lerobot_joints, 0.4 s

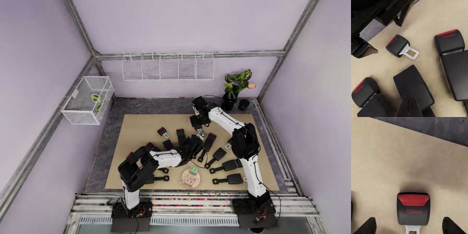R joints 26 132 115 -52 4 11, 485 -76 67, 35 10 -93, 24 -97 -2, 76. L joints -52 107 58 11 -25 7, 343 -39 79, 75 -33 -57, -58 -75 -33, 0. Camera -111 69 912, 61 0 -79, -3 -100 -2
{"right_j1.pos": 26.5, "right_j2.pos": 132.4, "right_j3.pos": 115.1, "right_j4.pos": -51.8, "right_j5.pos": 3.5, "right_j6.pos": 11.4, "right_grip.pos": 81, "left_j1.pos": -52.3, "left_j2.pos": 106.8, "left_j3.pos": 57.8, "left_j4.pos": 11.2, "left_j5.pos": -24.5, "left_j6.pos": 7.0, "left_grip.pos": 0}

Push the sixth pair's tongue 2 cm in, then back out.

{"right_j1.pos": 25.8, "right_j2.pos": 133.9, "right_j3.pos": 115.5, "right_j4.pos": -51.9, "right_j5.pos": 3.3, "right_j6.pos": 11.2, "right_grip.pos": 82, "left_j1.pos": -51.2, "left_j2.pos": 110.3, "left_j3.pos": 61.3, "left_j4.pos": 7.8, "left_j5.pos": -23.3, "left_j6.pos": 7.6, "left_grip.pos": 0}
